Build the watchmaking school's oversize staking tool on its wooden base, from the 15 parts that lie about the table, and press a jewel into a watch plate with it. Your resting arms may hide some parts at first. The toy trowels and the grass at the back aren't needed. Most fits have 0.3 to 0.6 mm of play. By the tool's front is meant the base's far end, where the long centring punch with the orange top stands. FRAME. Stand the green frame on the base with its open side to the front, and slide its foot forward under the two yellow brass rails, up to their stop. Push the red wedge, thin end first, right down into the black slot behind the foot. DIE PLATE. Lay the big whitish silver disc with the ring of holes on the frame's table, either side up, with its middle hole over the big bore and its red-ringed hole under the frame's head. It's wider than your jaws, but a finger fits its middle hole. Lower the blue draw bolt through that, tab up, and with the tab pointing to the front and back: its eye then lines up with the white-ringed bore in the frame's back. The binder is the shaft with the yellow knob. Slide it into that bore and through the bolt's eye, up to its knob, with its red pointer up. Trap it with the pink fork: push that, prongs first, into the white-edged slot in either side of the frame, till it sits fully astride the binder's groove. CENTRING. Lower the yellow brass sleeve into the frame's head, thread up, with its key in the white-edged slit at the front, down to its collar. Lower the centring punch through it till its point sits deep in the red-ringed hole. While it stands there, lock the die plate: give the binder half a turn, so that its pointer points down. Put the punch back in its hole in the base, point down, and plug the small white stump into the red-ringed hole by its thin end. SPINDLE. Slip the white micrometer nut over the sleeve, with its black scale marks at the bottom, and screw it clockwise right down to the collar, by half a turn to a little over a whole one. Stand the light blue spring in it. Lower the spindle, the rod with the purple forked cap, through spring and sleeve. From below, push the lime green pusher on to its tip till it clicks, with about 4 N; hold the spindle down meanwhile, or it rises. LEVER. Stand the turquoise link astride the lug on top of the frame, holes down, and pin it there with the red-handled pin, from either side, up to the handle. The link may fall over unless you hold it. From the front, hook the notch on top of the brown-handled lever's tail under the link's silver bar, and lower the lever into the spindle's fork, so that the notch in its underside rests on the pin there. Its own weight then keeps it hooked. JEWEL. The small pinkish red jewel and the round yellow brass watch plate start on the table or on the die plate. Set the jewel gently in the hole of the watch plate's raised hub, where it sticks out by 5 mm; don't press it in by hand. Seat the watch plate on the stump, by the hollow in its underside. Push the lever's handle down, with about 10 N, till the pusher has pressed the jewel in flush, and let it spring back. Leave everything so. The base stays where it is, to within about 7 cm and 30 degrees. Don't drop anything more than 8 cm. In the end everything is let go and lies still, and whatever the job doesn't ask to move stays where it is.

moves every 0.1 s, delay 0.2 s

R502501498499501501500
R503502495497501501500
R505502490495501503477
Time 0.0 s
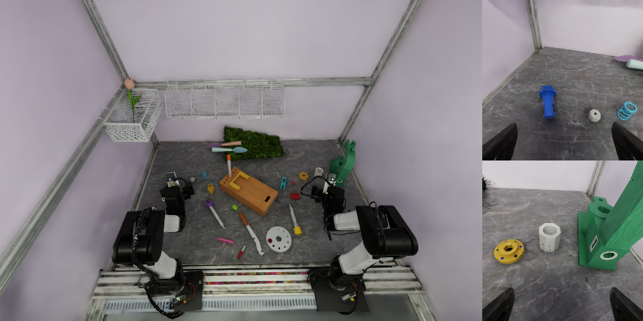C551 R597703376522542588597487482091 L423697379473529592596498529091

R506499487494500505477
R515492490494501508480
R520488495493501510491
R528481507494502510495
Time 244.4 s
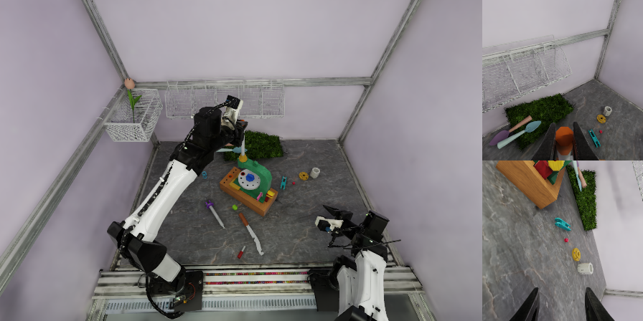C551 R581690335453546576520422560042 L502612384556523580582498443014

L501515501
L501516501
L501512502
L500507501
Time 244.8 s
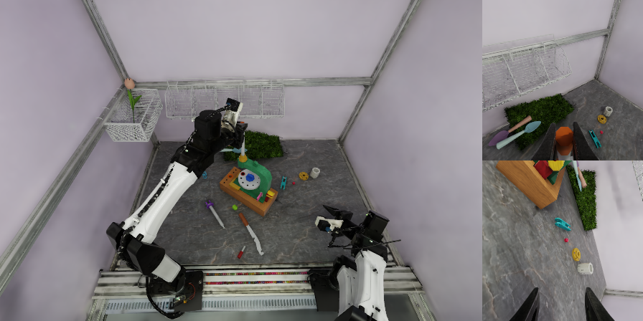C551 R581690335453546576520422560042 L502615384555522580582498443014

L500505500
L500505500
L500505500
L500505500
L501505500
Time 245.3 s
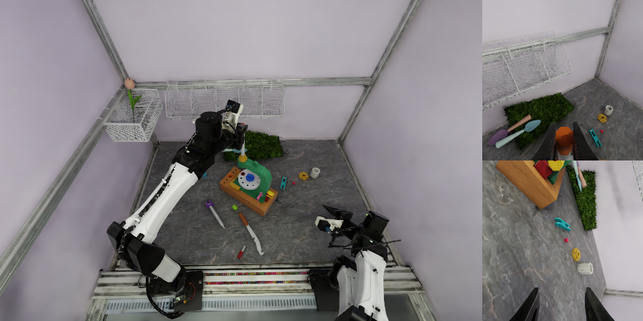C551 R581690335453546576520422560042 L503615384555522580582498443014

L501504501
L501504501
L501504501
L501503500
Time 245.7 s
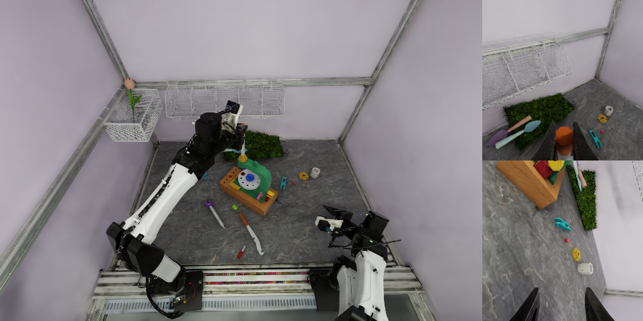C551 R581690335453546576520422560042 L503617384556523580582498443014

L501503500
L501503500
L501503500
L501503500
L501502500
L501502500
L501502500
L501502500
L501502500
L501502500
L501502500
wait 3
L500505500
L500508500
L499509500
L499507500
L499504499
L499502499
L499501498
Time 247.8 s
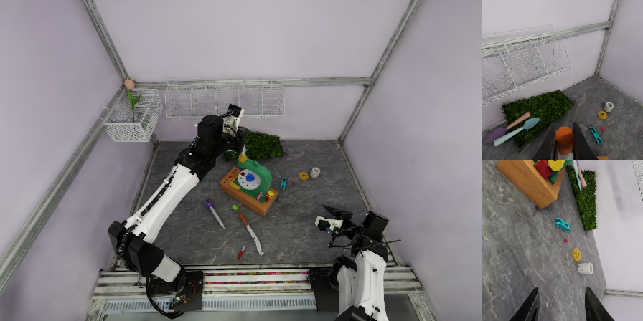C551 R581690335453546576520422560042 L503621385556525579582498443014

L498501498
L498502499
L498502499
L498503498
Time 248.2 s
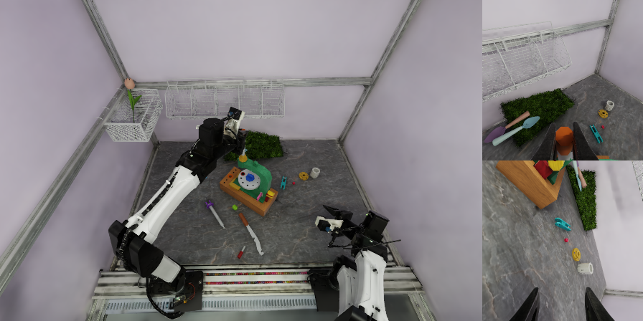C551 R581690335453546576520422560042 L503623385556524579582499442014

L498503498
L498504498
L498504498
L498504498
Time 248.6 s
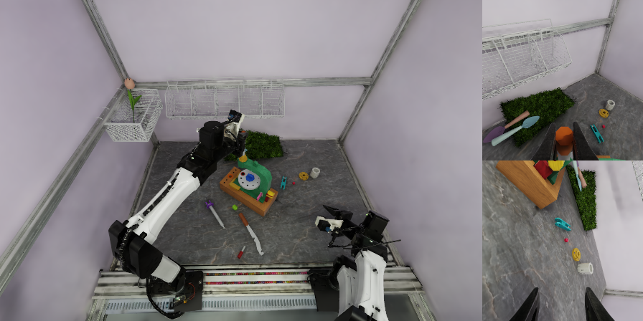C551 R581690335453546576520422560042 L503626385556524579582499442014

L498504498
L498504498
L498504498
L498504499
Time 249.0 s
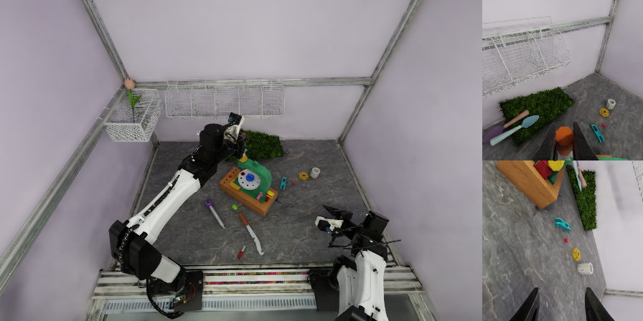C551 R581690335453546576520422560042 L503628384556524579582499442014

L498504499
L499504499
L499506499
L498507498
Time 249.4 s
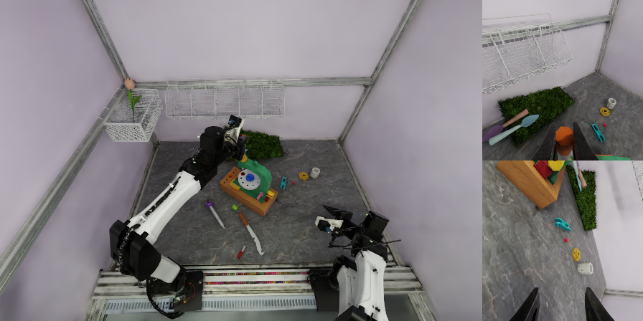C551 R581690335453546576520422560042 L503630385556523579582499442014

L497506498
L497506498
L498507498
L498507498
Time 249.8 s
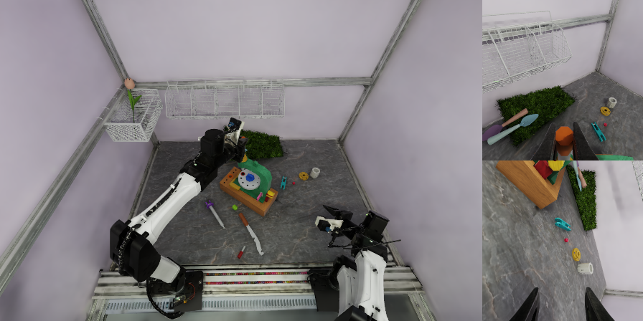C551 R581690335453546576520422560042 L503632384556523579582499442014

L498507498
L498507499
L498508499
L498508499
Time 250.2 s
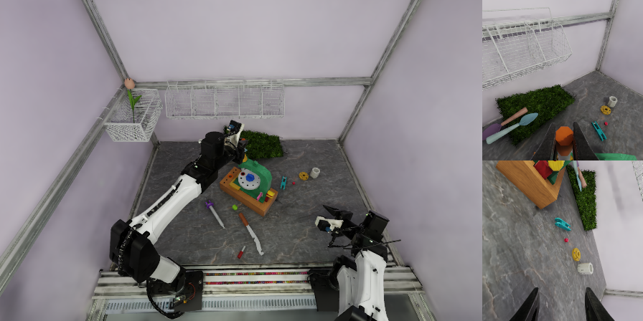C551 R581690335453546576520422560042 L503635384556523579582499442014

L498509499499499500500
L498507499
L497506498
L497506498
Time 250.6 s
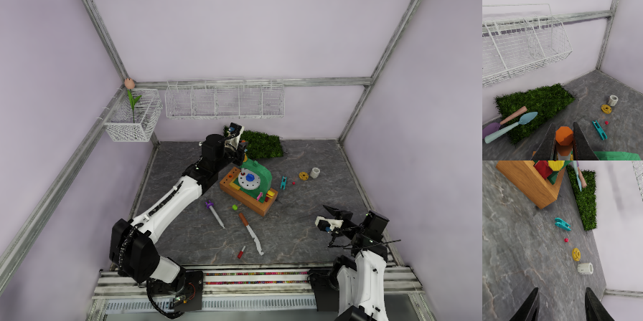C551 R581690335453546576520422560042 L503637384556523579582499442014

L497505498
L498505498
L498506499
L498507499
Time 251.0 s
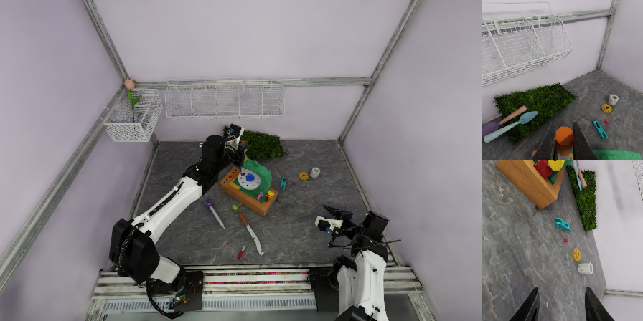C551 R581690335453546576520422560042 L503638384556523579582499442014

L498508499
L498508499
L498508498
L497508498
